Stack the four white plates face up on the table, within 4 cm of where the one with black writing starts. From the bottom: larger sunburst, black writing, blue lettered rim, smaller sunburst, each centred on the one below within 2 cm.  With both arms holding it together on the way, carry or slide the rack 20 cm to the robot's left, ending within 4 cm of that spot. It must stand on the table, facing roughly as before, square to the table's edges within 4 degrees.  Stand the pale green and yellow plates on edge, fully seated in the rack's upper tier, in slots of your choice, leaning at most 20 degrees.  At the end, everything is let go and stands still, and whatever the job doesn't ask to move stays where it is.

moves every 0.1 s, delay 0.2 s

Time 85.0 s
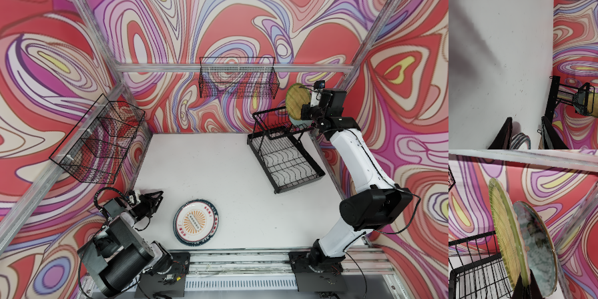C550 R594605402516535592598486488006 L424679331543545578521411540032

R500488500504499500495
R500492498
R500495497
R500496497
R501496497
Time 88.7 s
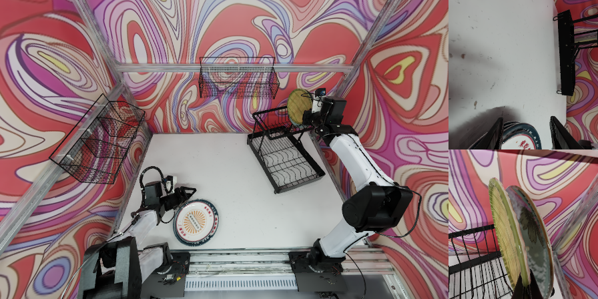C550 R600614403515535592598486489006 L463678333567550554555417510050

R502506500503500501495 L534485517512510511500
R502506501504500501495 L535486516512510511500
R502505500504500501495 L536487514512510510500
R502505500503500501495 L537486514513511510500
R503504500503500502495 L538486514514511510500
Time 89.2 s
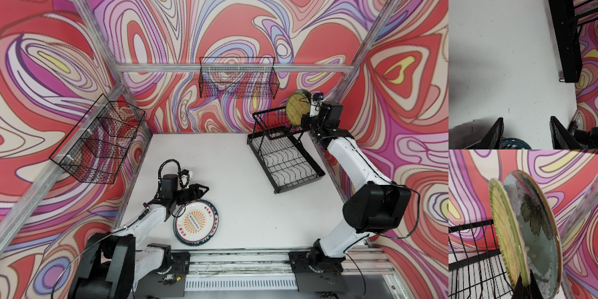C550 R600619403515535592598486489006 L478676334571554545563423493050

R502502500504500502495 L539486514514511510500
R503503500503500502495 L540486513514511510500
R502503500503500502495 L541487513514511510500
R503505500502500502495 L540488512513511510500
R502505499 L541491511513512510500
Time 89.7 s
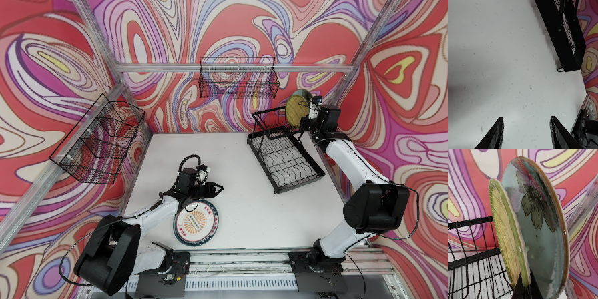C550 R600622404515534593598486489006 L495674335573558537568431474050

R502506499 L541492510513512510500
R502506499 L541493509512512510500
R502505498500501502515 L542492509512512511500
R502505498500501502515 L543492509513512511500
R502505498500501502512 L543492509513512510500
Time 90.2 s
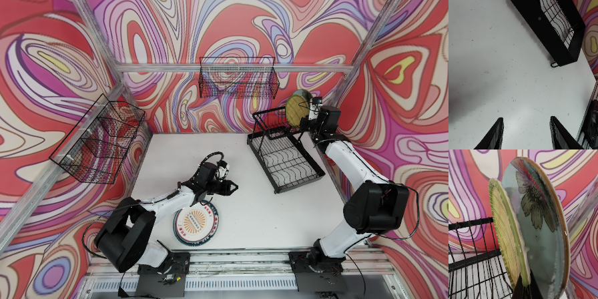C550 R600622404514532594599486490007 L512672337573562529568442455050

R502509498 L543494507513512510500
R502511499497501502500 L542494508513512510500
R501510499497500501500 L544494508513512510500
R500508500 L530495506510509508500
R499507497 L529495505511509508500
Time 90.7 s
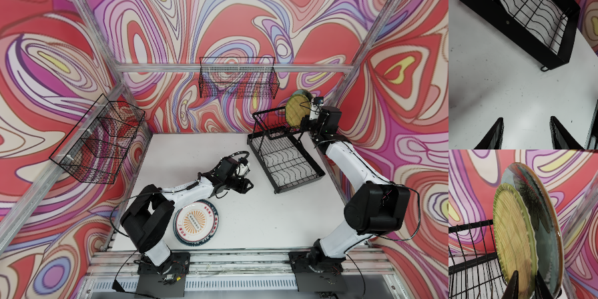C550 R601621404515530594599488488019 L530670338571566524564455438050

R498505495 L532496504511509508500
R498503493 L542493506513511509500
R498499493 L533494503510509507500
R498496491 L531495502511509507500
R497494488 L532497502511510508500
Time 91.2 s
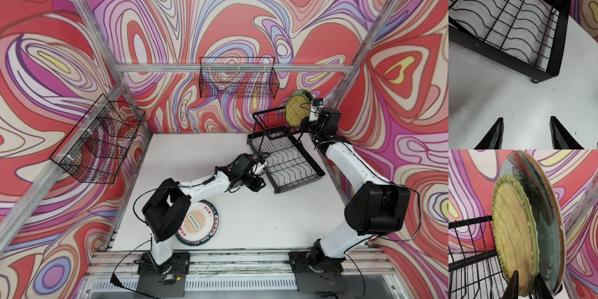C550 R601623403515532594599488489019 L545669340569570521557466425050

R496495486 L541496504513511508500
R495493481 L546497500514513508500
R495492476 L544500496514514509500
R496494481 L530501498511510508500
R497497476497499500500 L525504498510509508500
